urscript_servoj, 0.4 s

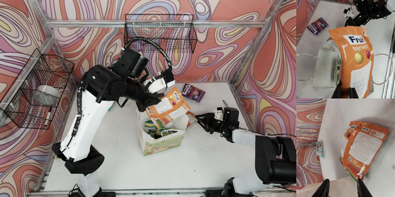R joints -4 88 35 13 -39 56, 369 -226 98, 64 59 -50, -30 -41 -86, 36. L joints -42 105 151 -95 15 27, 249 20 420, 29 -62 -73, -94 -31 -11, 10. Camera -124 60 880, 64 -1 -77, -2 -100 0
servoj([-0.0687, 1.5396, 0.6102, 0.2300, -0.6834, 0.9716]) # right
rq_move(159) # right
servoj([-0.7264, 1.8410, 2.6355, -1.6549, 0.2692, 0.4691]) # left
rq_move(228) # left

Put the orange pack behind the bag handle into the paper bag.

servoj([-0.0845, 1.5750, 0.5446, 0.3446, -0.7057, 1.0588]) # right
rq_move(156) # right
servoj([-0.7267, 1.8381, 2.6636, -1.6737, 0.2502, 0.4653]) # left
rq_move(236) # left
